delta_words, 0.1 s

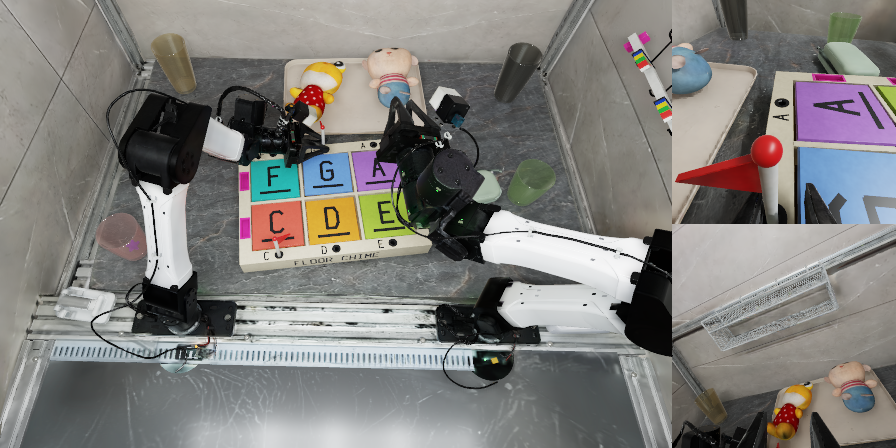R 113 505 473, -13 -12 98, 91 39 17, 27. L -29 768 601, 95 28 14, 15 -4 -99, 23. Camera 840, 0 89 45, 100 -1 0

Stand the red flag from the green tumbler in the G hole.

R right 0 tipaway 0 open 1 L left 16 up 9 away 2 tipaway 2 tipright 1 open 1
